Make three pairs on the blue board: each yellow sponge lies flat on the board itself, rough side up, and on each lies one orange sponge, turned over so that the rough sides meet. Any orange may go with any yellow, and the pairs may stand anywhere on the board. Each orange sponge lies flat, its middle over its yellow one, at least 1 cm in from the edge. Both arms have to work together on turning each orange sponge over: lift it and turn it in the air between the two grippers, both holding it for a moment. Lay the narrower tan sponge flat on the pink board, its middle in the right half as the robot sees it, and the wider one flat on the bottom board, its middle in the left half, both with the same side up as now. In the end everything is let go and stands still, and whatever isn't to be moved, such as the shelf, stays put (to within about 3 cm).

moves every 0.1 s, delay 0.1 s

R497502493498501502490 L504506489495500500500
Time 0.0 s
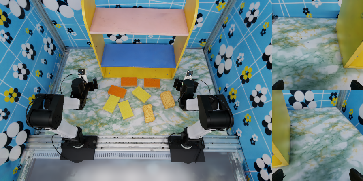C562 R580707378526537589597495475095 L420707380497540592600499504094

R493503485496502504489 L508511478489500499500
R482501471497504508494 L520511459486502498500
R473498461500505511500 L528509445486503497500
R465506448500505513500 L537512432487506497500
R464515440499506515500 L539519425486508497500
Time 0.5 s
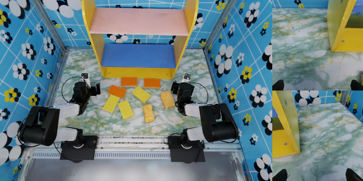C562 R572707370521540589597501477084 L429708368504548587600497497094

R466518439496505512500 L542521426487512498500
R471514441494505509500 L543521430489515500500
R469506446498502509500 L540519444492516501500
R466503447502499510500 L536519456494516502500
R461502448506495511500 L521518478495509503500
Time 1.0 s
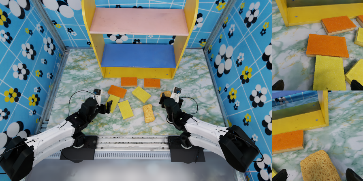C562 R546708345501542591598519490084 L455711340534554577593491465094

R458500450508492513500 L511518492496503504500
R457499453509490514500 L501513500497499503500
R456499456510489515500 L498505502500498501500
R467506467508492508500 L499497503502498499500
R475508478506495505500 L500493504503498498500
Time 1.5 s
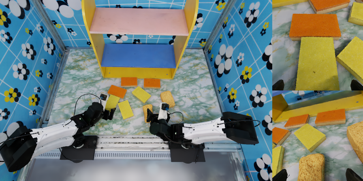C562 R523712323470535589594528521084 L456719336533563571592495462094

R488508493505501499500 L500493504503498498500
R494506501504503495500 L500493504503498498500
R496499503504504497500 L500493504503498498500
R496494503503503501500 L500493504503498498500
R498492503503503502500 L500494504503498498500
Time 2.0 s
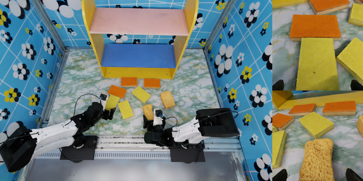C562 R520717321472536589595520522084 L456718336533562571593494462094

R500493503503503502500 L500496503
R500493503503503502500 L500498502
R500493503503503502500
R500494502503503502500
R499495502
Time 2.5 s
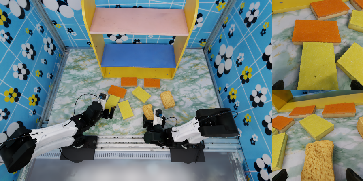C562 R520716322473534590595521521084 L456717338533559573593494464094

R500498501 L500502499
hold
hold
hold
hold
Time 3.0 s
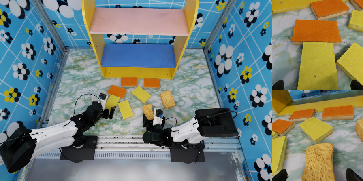C562 R520715322474532591596521520084 L456717337533560573593494464094

R502507501499502494500 L506499505502501498500
R504513502499504489500 L512496511504501496500
R502523504499507483500 L511508511501501500500
R503530504499508479500 L508523508496501504500
R502528503499506482500 L503524504494501506500
R504522503500504487500 L501520502494501506500
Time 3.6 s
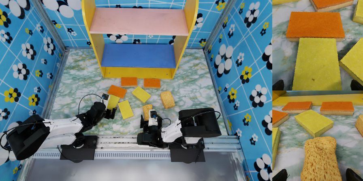C562 R517723322485537592599504515084 L457727338528567568593498464094

R508512503500502492500 L505504504
R508506503500501495500 L505500504
R507502503500501497460 L503500502498501501460
R507502503500501497460 L503500501498501501460
R507502502500501497468 L503500501498502501468
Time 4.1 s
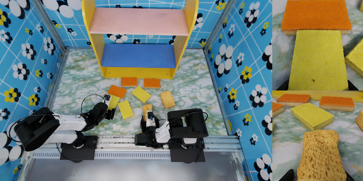C562 R517726322487538592599500513046 L457728339527567569593499464056

R507502502500501496487 L503501501498502501487
R506502501500501496488 L503500501498501501488
R506502501500500497488 L501500501499501501488
R504496501500500500488 L500495500501500499488
R503490500500500503490 L499491500503500497490
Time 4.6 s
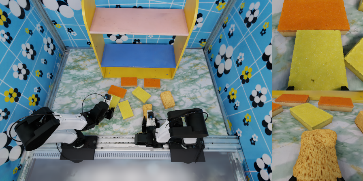C562 R518726323489538592599499513045 L458728339528569567593499463055

R503472501499500510490 L497478502506498494490
R503458502499501516490 L494467503509496491490
R507442510498502519490 L492465512504491495490
R510436517497502516490 L491469521497486501490
R513434523497502509490 L495469537489481509490
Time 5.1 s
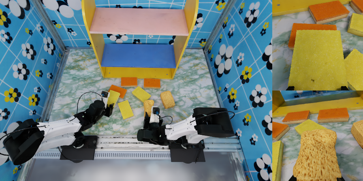C562 R520707327484534593597524508045 L459714343530560574594493467055

R511435525496499502490 L499463547486478512490
R504434526496497493490 L505459551487479512490
R501432527495495489490 L508458549489480511490
R500431527494493484490 L513458547494483508490
R502431526493492481490 L517461545497486506490
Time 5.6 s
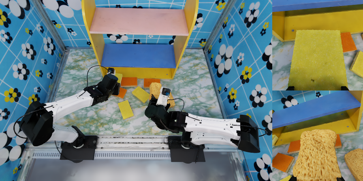C562 R526678340492535593597526499045 L468694368509570571599499488055

R502430526493490480490 L513472534500489503490
R501431526492490479490 L509479525502492501490
R502433529492490480490 L501490512502494501490
R502432531493490482490 L498495506502496501490
R503433536495491485490 L496498503501496501490
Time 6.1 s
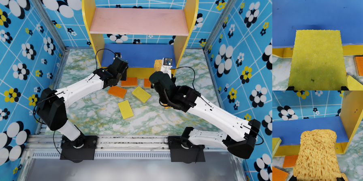C562 R530646355500542591600505498045 L474685378505570572600499494055

R503432539496492488490 L496498503502497501490
R502438541499494492490 L497498503502497501490
R501444541501495496490 L497498503502497501490
R499460531503496499490 L497498503502497501490
R496470523504496502490 L498498503502497500490
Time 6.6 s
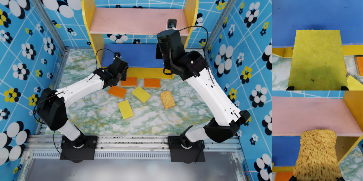C562 R535621374507541591600496494045 L474685378504570572600500495055

R493483510503495502490 L499498503
R492486504502495503490 L500498502
R492488501502495503490 L501498501
R492488500503495504490 L501498501
R492490500503496504490 L502498501
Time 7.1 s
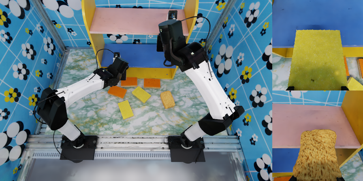C562 R535619377507541591600494495045 L473685378502569572600501497055

R492490500503496504490 L502498501
R493490501503496504490 L502498501
R495490501503497503490
R496491501503498503490
R498494501502500502490
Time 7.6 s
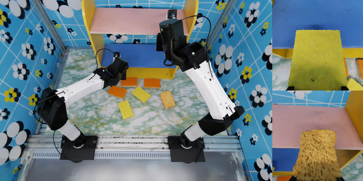C562 R533618377503541591600497499045 L473684379502569573600500497055

R499496500
R500498500
hold
R500502501
R500502501
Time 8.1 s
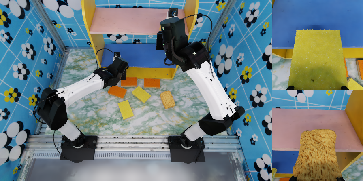C562 R533616377502539592600498499045 L473684379502569573600500497055

R500502501
hold
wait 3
R500499506501500500490 L501501508
R498498514502499501490 L503501516500501500490
R498498533503498501490 L503503537500502500490
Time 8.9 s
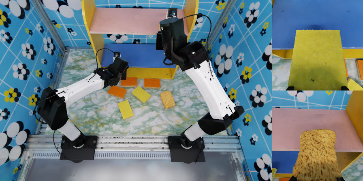C562 R533616378502539592600498498044 L474684380502568573600500498055

R499499549503497502490 L501506555500503500490
R501503559503496501490 L498510567501504500490
R500508561502494500490 L498513569501505500490
R499511549500495499490 L499514555500504500490
R499510538500496499490 L501513542500502500490
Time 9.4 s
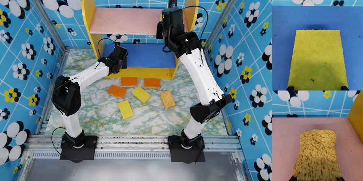C562 R536621400504539592600499496044 L472689406501568573600499499055

R497507522499497499490 L502511524
R498505513 L502509514499502500490
R498501506 L501506507
R499501503 L499504504
R499500502500498499536 L498503502499501501533
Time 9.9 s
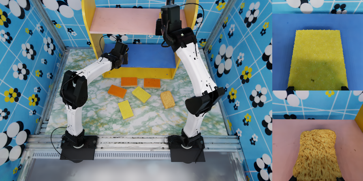C562 R535623406504540592600499496044 L474692412502568573600499498055

R499501502500498499537 L498503501499501501533
R499501502500498499523 L497504500498501501522
R500502502 L496506499497501502500
R502498495499498499500 L497497496498502501500
R503493489 L498489493498502500500
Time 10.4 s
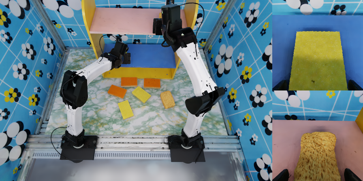C562 R535623406503539592600498498080 L474692412502568573600499498087

R502481472500497500500 L502475482500502492500
R502468455502496501500 L505460472503502483500
R500477435501493501500 L507449457503502466500
R499489420500491500500 L509443447503501451500
R494527421494489497512 L510448443499502442507
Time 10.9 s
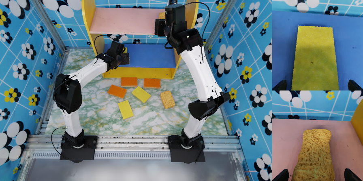C562 R536618392498540592600498503080 L474682401519566573597476497087

R490556434490489494512 L510457444495503439507
R486577458486486487506 L510465444490506439500
R484584475484483481500 L511470442487509439500
R484582487486472474500 L511468438484513441500
R483580489487461469500 L510465434483516442500
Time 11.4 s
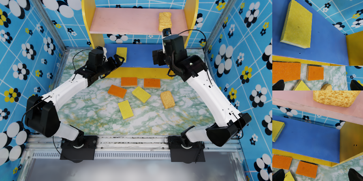C562 R532647373490558581596483524091 L473672380559546567558419505093

R485576490490452469500 L510464429482521448500
R487572492492447471500 L510467424482524453500
R487574495493443474500 L513476431486524466500
R484578496493440477500 L515485440490522477500
R484587499491441483500 L517493461494517488500
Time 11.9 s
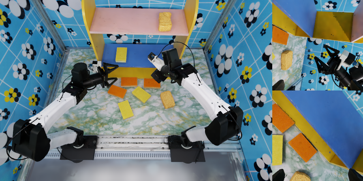C562 R530679372474577558555462575091 L476664357587519546512402517093

R485592498489443488500 L517501476495512494500
R486585501488455495500 L513503485497508497500
R487575503487467499500 L508504489498506499500
R488552503489480501500 L504503491499504499500
R489530505491490502500 L503502492500503499500
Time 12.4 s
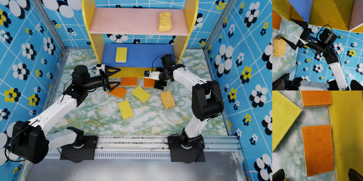C562 R528712375463589528511474596091 L479664353591516539509402520093

R490507504496495503500 L502502492500503499500
R493498500498498503500 L502502492500503499500
R496499494497498502500 L502502493500503499500
R497501490495498502500 L501502494
R497502490495498501500 L501500496
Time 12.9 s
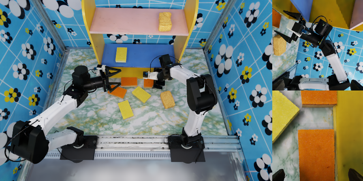C562 R526716379461589525506476597091 L480665352592516537509402520093

R497502490495499501500 L500499498
R498502491495499501500 L500498499
R499502492496499501500 L499498499
R499502494497500500500
R500502496
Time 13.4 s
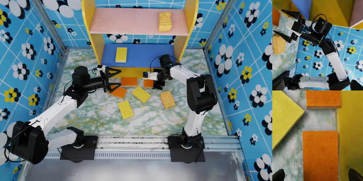C562 R525716377460589522505479598091 L480664351592515536509402519093

R500501498
hold
hold
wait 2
R504505495496502494500
R507510489492504488500
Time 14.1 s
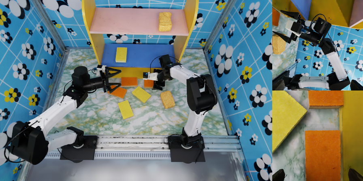C562 R526717376460589520505480598091 L480664351592515536508402519093

R504512490490505479500
R500513491490505472500
R495511499494503475500
R496508503498502481500
R503512505500503488500
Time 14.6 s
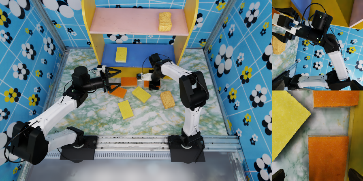C562 R520719376481597514501486599091 L480664351592515536508402519093

R507515506501503493500
R509515509500502495500
R508512510498501496500
R507508517500501497500
R507503521
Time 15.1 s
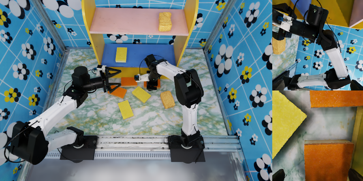C562 R520724379486598513502487599091 L480664351592515536508402519093

R506505517502501499500
R506509511
R506513504
R506514502
R505510500
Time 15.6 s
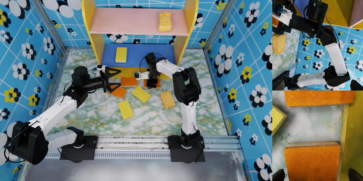C562 R521725383486598514503486599091 L480664351592515536509402519093

R505509497
R506509488
R506507482498500497500
R506505476495500497500
R507502473492500497500
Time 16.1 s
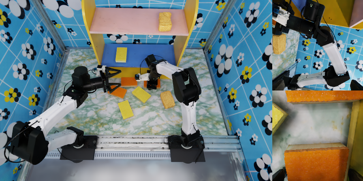C562 R521728381486598514503486599091 L480664351592515536509402519093

R507503476489500498500
R506504479486500498500
R503503489490501499500
R500502499496501500500
R500503498498500500460
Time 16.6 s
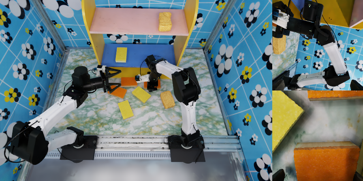C562 R522728377487599506502495600091 L480664351592515536509402519093

R501503496498500500460
R502503496498500500471
R502503496498500500487
R502503496498500499487
R502504496498500499487
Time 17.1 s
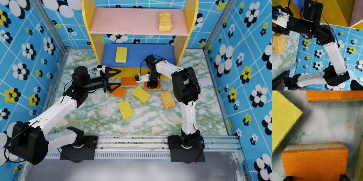C562 R521728377487599505502495600057 L480664351592515536509402519093

R500495500501500501490
R498487503503500502490
R493466512513499509490
R489445521522498517490
R481418521536494529490
R473399521547489539490
R467398510551483542490
R461401503553478543490
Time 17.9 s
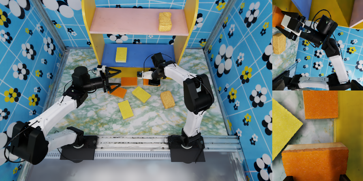C562 R517706377457584533503465593056 L480664351592515536509402519093

R459411493553474540490
R461415485554472537490
R462416480555469533490
R464413476556468531490
R465415473556467527490
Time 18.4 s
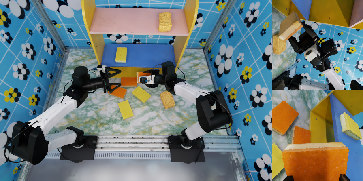C562 R504687370417536543502425566056 L480664351592515536509402519093

R467421467555466524490
R470435469549469519490
R472451470542473515490
R478465477530480510490
R484469485522487508490
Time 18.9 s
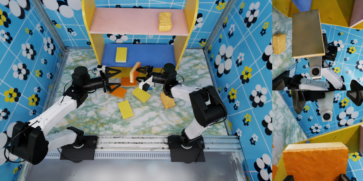C562 R493671361402501518504404528056 L480664351592515536509402520093

R491474492515494506490
R495482496510498504490
R497487499507500503490
R498488500506500503490
R498488501506501503490
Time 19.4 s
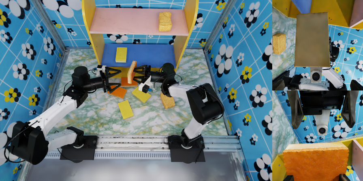C562 R491668359401497511505403522056 L480664351592515536509402520093

R498488501506501503490
R499487501506501503490
R499489501505501502490
R500492501504501502490
R500495501
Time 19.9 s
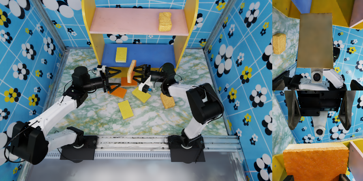C562 R491666359401495511507402518056 L480664351592515536509402520093

R500497501
hold
hold
hold
L502495509504490500500
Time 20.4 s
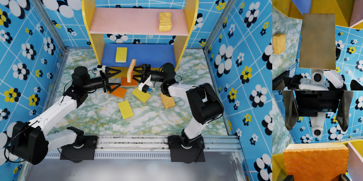C562 R491665359401494511508402516056 L480664351592515536509402520093

L505490517508481499500
L511491517510473498500
L513491516511468496500
L516494516507475498500
L517495520504482499500
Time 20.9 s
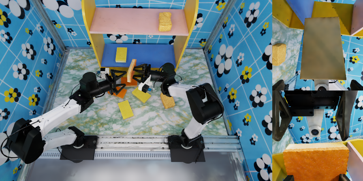C562 R491665359401494511508402516056 L488667351583516554509402515093

L515495524501489499500
L516491523501494499500
L511486515502497498500
L506486509502498498500
L503486504502499497500
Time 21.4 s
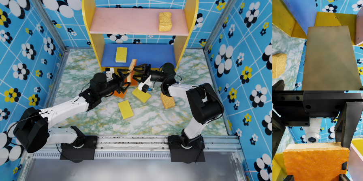C562 R491665360401494512508402517056 L492671358577519560511402518093

L502485503502499497500
L502485504502499497460
L502485504502499497460
L502491503501499498468
L501499501500500500483
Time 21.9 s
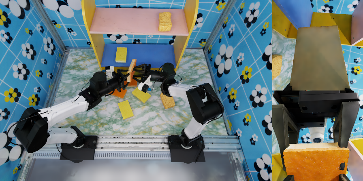C562 R491665360401494512508402517056 L493667359577516561509402515061

L501498501500500499483
L501499501500500499483
hold
R500500499500500499539
R500501499499500499539
R507499496499501499525 L500495500
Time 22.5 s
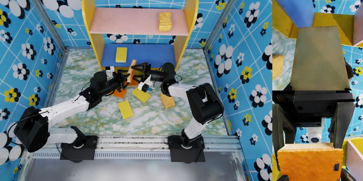C562 R491664361401493514509402518092 L493671359577521561512402518060

R513499492498502498500 L500485499503500496490
R527504492493507498500 L500487499503500496490
R539510493488511499500 L498489500502500497490
R540529495472516500500 L490488500503497499490
R540548502457520500500 L479488503504493501490
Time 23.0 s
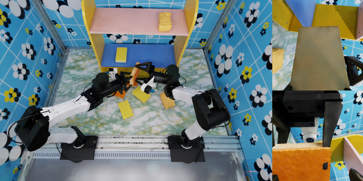C562 R496663357402494519510402520093 L498669354582518554510402518060

R538564507444525500500 L461499512507485510490
R536575511435528501500 L447511520512479519487
R525565506438529504500 L455538515510484538487
R521559504441531505500 L462563514507486554487
R520560501442533505500 L465565516505489564490
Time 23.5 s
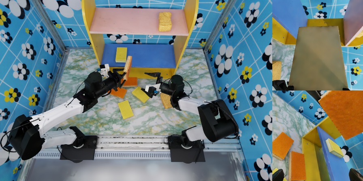C562 R508684357412515545525434570093 L485666359568521570523403507056

R521563500443534505500 L467551516507492566490
R522566499445536503500 L469540515506497567490
R522568498448537502500 L470539511504500568490
R518564499456532499500 L470540510500502569490
R515562501463528496500 L469540509497504569490
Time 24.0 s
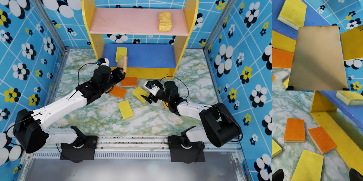C562 R512703355430543556554482582093 L478671368538548579578437501056

R510552503474519495500 L471536510495505565490
R504534507485511495500 L472532510494505561490
R502514509494506498500 L477527508494505548490
R501504508497504500500 L482523505494504536490
R502501505498504500500 L485519500494503524490
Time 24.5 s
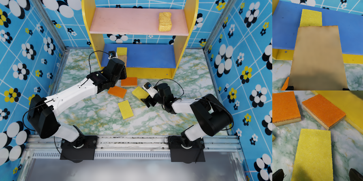C562 R513717356439559553563495577093 L475675375510560579599486498056

R502502504498504500500 L489516497495502516490
R502502504498503500500 L490515495495501512490
R502502503498503500500 L490516494495501511490
R502502502498503500500 L491516494494502511490
R502502501 L491516494494502511490
